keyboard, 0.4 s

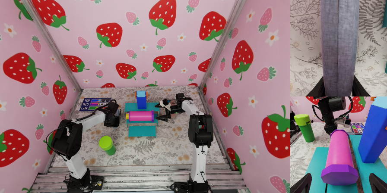R 68 748 492, -97 25 -1, -1 -1 100, 96. L -247 860 460, -1 97 25, 100 1 -1, 39. Camera 900, -2 76 65, 100 2 0

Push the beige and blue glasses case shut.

L> a1 r1 z40
